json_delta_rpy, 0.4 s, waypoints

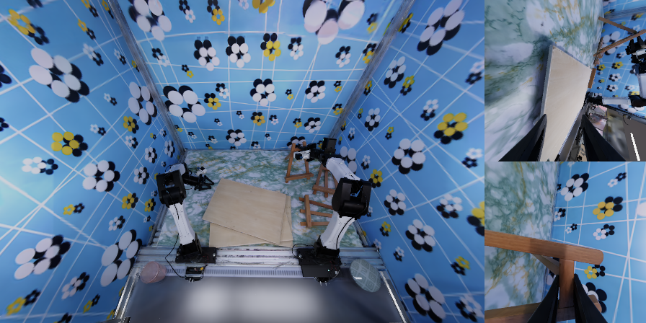R 546 -285 219, 73 52 -45, 48 9 88, 19. L 369 277 81, 2 -86 -51, 3 -51 86, 47. Camera -114 48 905, 64 3 -77, 1 -100 -3

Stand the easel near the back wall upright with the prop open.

{"right": {"position": {"x": -18.9, "y": -3.6, "z": -11.3}, "rotation": {"roll": 0.2, "pitch": -1.3, "yaw": 0.2}, "grip": 0.00}, "left": {"position": {"x": 0.0, "y": 0.3, "z": 0.1}, "rotation": {"roll": -0.4, "pitch": -0.2, "yaw": 0.4}, "grip": 0.52}}
